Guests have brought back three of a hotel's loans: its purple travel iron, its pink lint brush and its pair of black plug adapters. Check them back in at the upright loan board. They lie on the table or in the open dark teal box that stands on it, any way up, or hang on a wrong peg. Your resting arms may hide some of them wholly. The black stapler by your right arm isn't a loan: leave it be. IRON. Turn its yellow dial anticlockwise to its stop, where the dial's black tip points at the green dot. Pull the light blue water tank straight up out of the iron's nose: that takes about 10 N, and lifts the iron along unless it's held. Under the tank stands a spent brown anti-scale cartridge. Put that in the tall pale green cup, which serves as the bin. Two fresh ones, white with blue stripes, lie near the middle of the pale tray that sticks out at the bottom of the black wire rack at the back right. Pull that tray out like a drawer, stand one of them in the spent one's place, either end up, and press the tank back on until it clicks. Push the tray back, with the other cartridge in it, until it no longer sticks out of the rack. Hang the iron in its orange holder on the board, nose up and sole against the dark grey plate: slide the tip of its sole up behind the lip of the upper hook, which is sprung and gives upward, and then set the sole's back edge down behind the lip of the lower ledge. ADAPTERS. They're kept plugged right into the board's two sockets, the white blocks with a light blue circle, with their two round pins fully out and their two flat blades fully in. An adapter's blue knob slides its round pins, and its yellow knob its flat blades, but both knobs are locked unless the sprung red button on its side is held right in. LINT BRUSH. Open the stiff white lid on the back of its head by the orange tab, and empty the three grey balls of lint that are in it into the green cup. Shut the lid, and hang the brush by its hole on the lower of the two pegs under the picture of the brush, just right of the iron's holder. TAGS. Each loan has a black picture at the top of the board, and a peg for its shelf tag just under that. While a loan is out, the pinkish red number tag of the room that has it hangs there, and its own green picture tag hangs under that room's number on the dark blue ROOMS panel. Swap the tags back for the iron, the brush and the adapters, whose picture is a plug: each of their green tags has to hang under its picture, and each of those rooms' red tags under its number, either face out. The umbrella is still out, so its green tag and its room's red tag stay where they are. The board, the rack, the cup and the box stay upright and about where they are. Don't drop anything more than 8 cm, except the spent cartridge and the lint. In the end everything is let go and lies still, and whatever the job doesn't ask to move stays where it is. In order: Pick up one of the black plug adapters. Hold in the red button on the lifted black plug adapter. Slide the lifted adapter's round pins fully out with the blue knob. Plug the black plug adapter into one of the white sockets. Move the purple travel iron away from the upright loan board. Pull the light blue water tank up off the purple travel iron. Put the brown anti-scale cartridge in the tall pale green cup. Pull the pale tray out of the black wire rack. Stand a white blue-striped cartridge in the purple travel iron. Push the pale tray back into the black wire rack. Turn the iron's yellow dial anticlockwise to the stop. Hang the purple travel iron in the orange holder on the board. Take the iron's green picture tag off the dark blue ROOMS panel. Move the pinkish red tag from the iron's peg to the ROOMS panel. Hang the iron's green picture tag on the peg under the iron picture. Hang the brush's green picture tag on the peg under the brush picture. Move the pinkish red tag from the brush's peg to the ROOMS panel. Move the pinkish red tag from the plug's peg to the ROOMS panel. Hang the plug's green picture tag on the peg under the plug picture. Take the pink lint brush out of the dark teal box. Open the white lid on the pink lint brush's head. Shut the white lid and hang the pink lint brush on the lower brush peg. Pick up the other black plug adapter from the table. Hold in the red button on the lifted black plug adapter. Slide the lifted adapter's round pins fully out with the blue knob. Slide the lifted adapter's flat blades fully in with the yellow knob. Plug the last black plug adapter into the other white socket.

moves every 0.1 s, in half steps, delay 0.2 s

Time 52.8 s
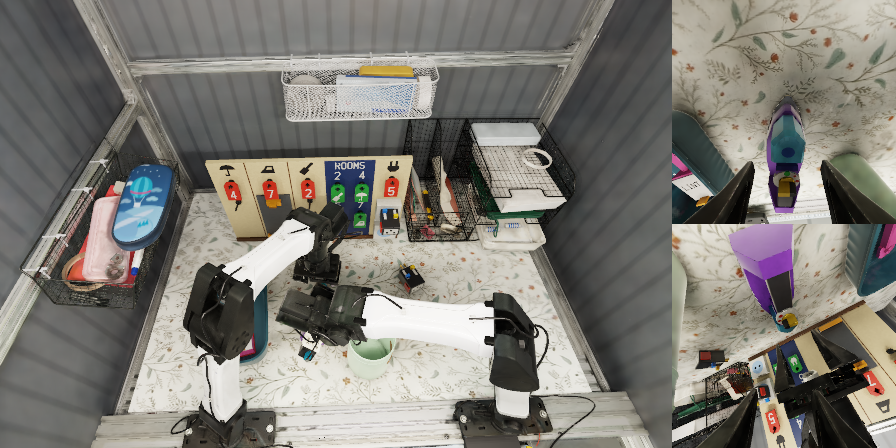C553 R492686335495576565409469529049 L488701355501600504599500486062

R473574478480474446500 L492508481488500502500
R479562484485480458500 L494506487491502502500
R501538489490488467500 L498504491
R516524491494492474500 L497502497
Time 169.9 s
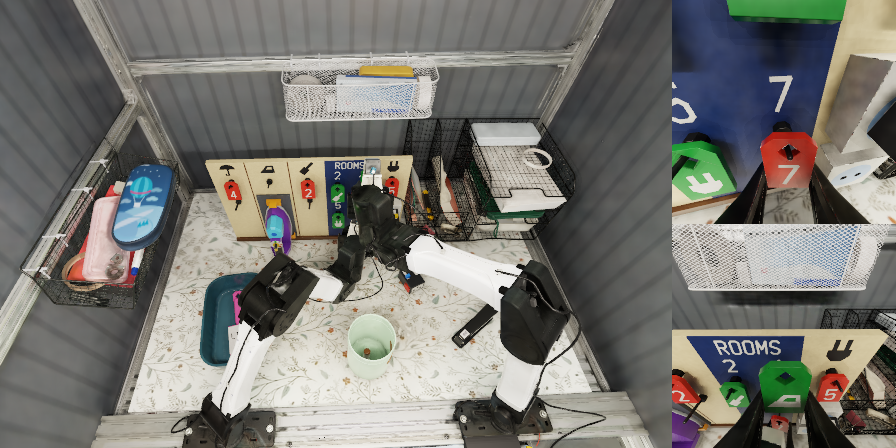C553 R519653397502519598600501498035 L517702404518517597598500481035

hold
R487498490502482496490 L498500507
R473496481502464493490 L498502513
R465496453504438486490 L498504513
R465488428506416482490 L496508508
R472474411510406484490 L497508503
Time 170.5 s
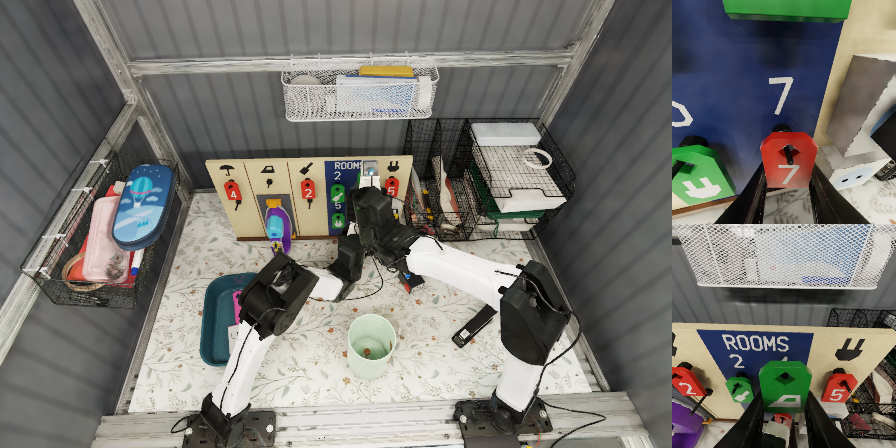C553 R516656395491522597599498510035 L517702406518516597598500481035

R472462406511400485490 L498506501
R469470398511398485490
R466486392507396484490
R469502387504394480490 L500500500501500502516
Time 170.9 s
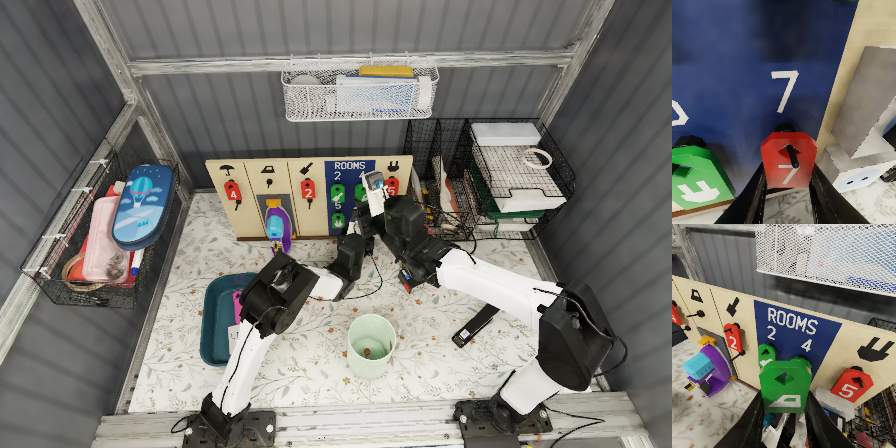C553 R516653384454522586587490548035 L517703406519517597598500481035

R476514382502394477490 L498500501501498502516
R482520376501394476490 L498498501503498500514
R484520370499394477490 L498496501
R488512368499396480490 L497490487
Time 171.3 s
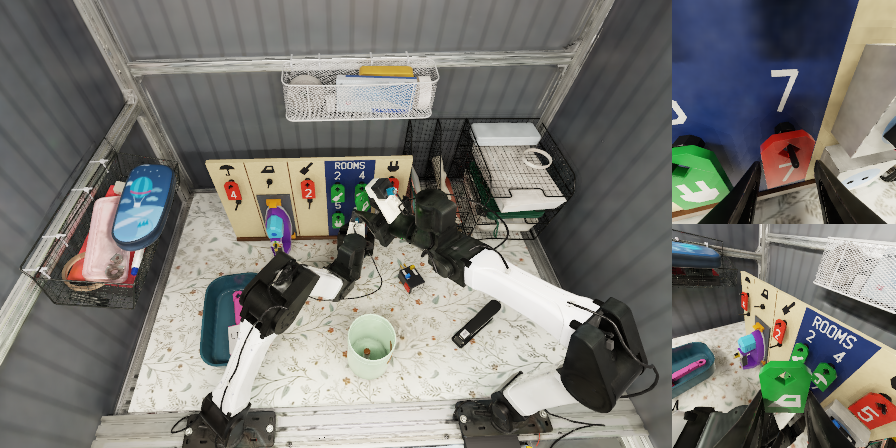C553 R515652373424526559557483580035 L517703406519517597598500481050

R491498369500396484490 L495482473506500498500
R496492378501402486490 L495468439507508496500
R498502386497406487490 L495452407510516497500
R499510412495426488490 L500404392522540492500
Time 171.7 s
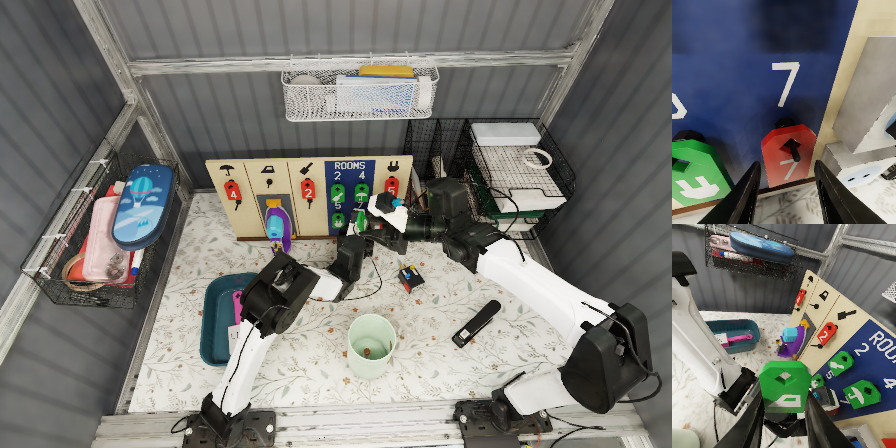C553 R513650360409534523515476596035 L515706404518519596598501481050

R500510432494444492490 L510360394532562486500
R503508451493466498490 L501342394538578483500
R504502465493480501490 L492344389538584483500
R504500471493488504490 L481354379536588487500
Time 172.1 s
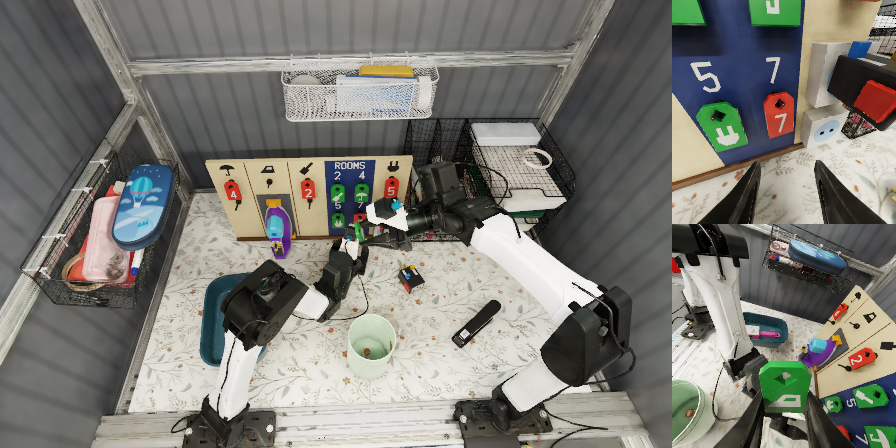C553 R512650354408540498487474596035 L514697387540514591591501460050

R503496476493490504490 L484362370535590489500
R502496477494492505490 L484364361535594489500
R503496479494492505490 L480370357533594490500
R503496479494492505490 L476374355533594490500
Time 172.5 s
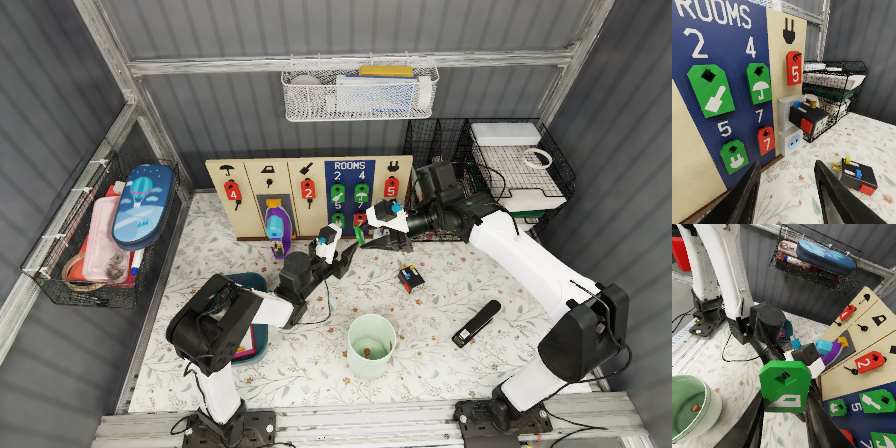C553 R512651353409540497485475596035 L506677374571498571571503429050

R503496479494492505490 L471380352532592491500
R503498482494492502490 L470392363527584495500
R504500483496494501490 L468404375524574498500
R504502489 L497422413517552499500
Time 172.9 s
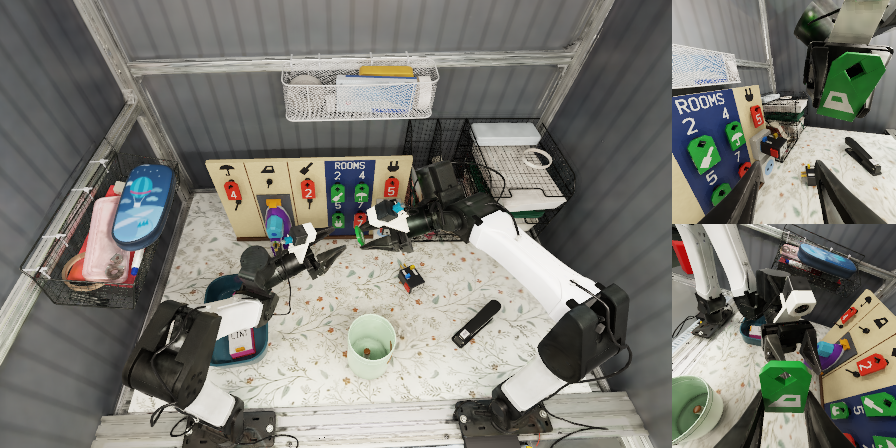C553 R512650352408539494484475596035 L499657358591483537540514409050

R502500493 L525434450513534497500
L542450469509520498500
L547462475506512498500
L531482484500506500500
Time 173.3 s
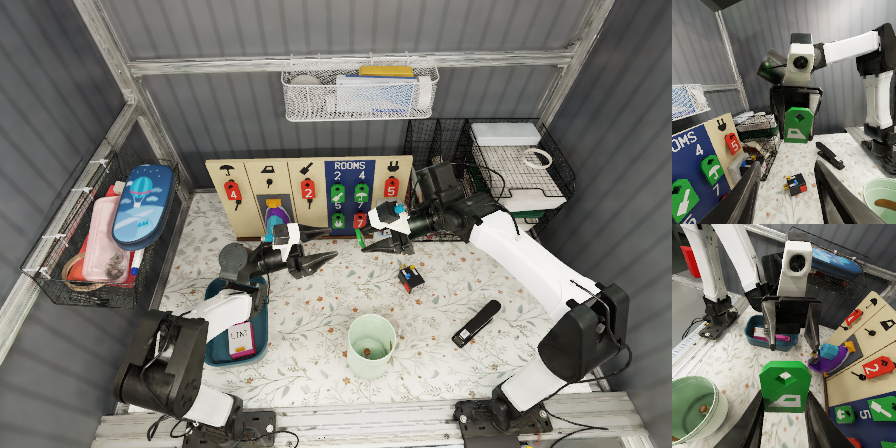C553 R512650351408538492482477596035 L500647350597479516520522405050

L516492494
L504494499
L503492500
L503490497
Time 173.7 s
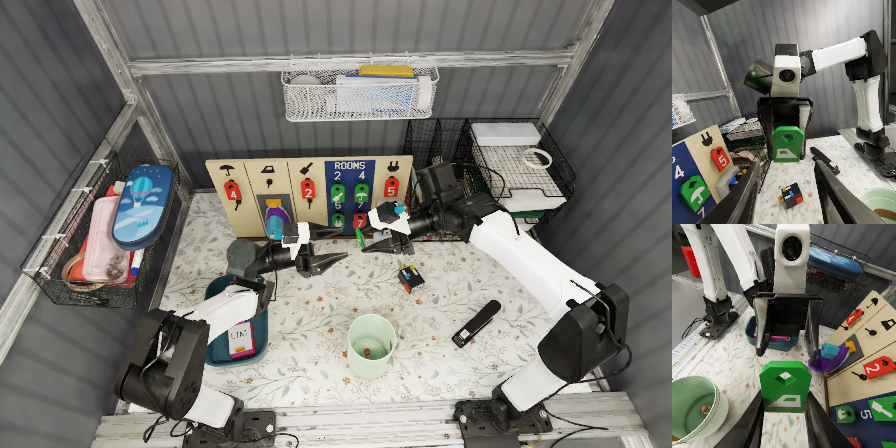C553 R512650351408539492482477596035 L504646349597480512516522404050

L503488497
L502488496
L502488496
L500490497
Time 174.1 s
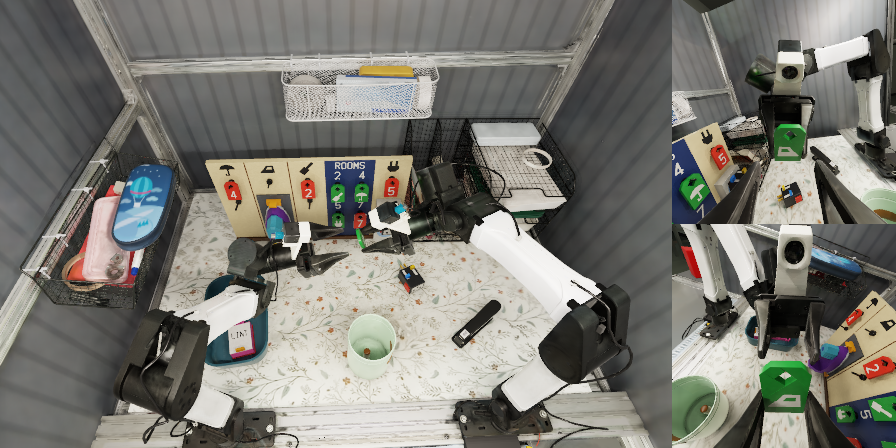C553 R512650351408538492482477596035 L504646349597480513517521404050

L499496498
hold
hold
hold
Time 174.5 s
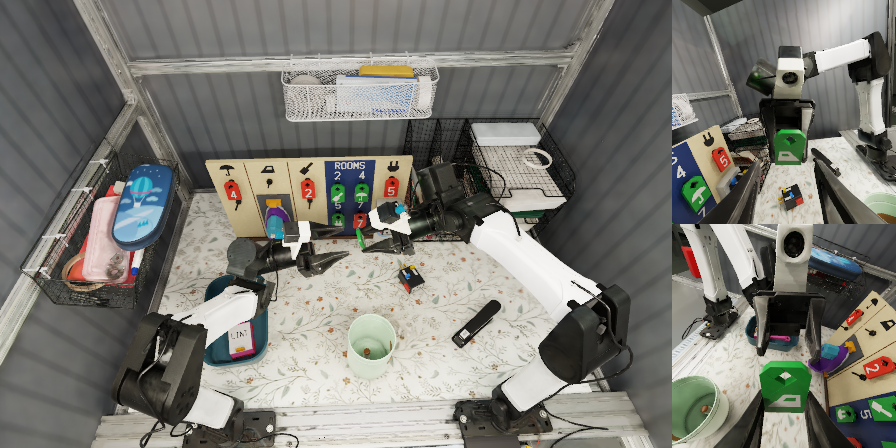C553 R512650351408538492482477596035 L504645349597479513518522404050

L504498499504498499500
L507498499506494498500
L524494501506494498500
L537494503504496499500
L544494505
L545492509
L536498511498498501500
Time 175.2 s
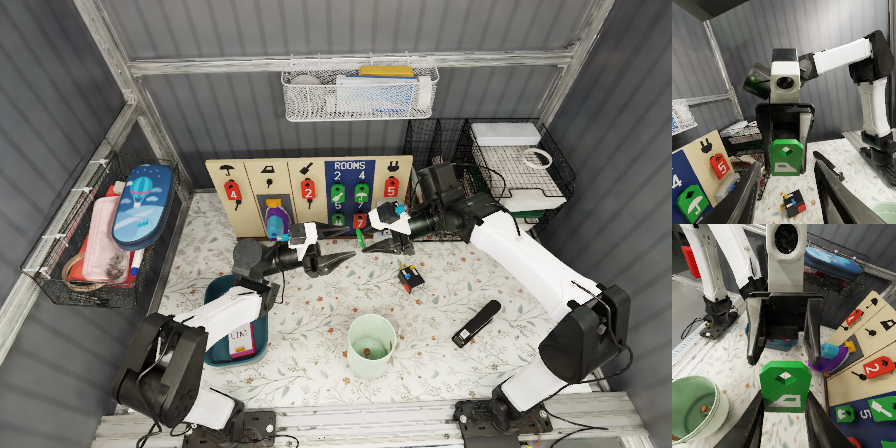C553 R512650351408539492482477596035 L509643347597477513519525405050

L526504512
L516512513
L510518512
L508518509
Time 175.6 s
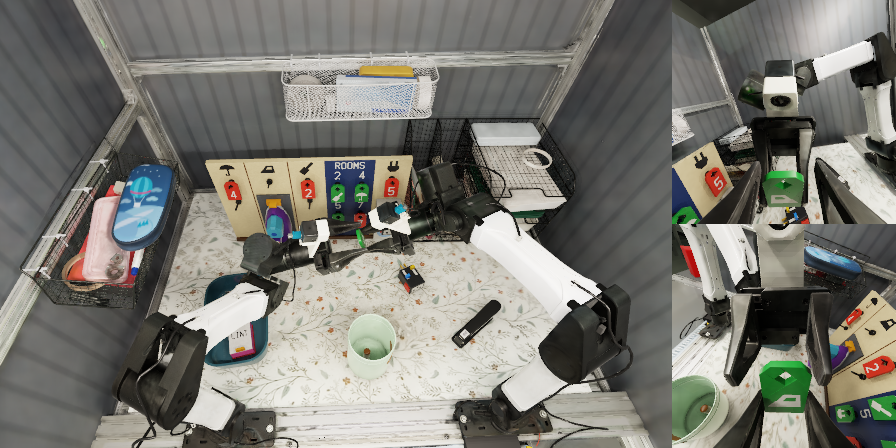C553 R512650351408539492482477596035 L514640347596477513519527406050

L505518509
L505516509
L505514506
L504508505
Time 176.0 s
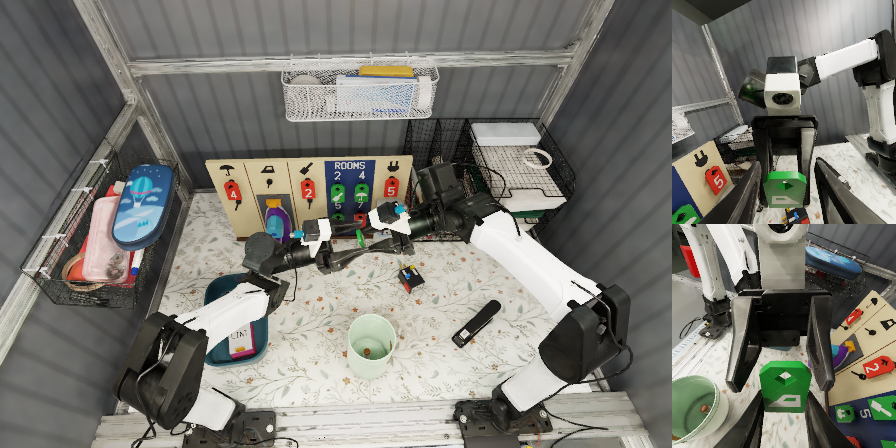C553 R512650351408539492482477596035 L514641348596478514520526405050

L501502502500502500491
L500500500502502499491
L500498500502502499495
L499496496
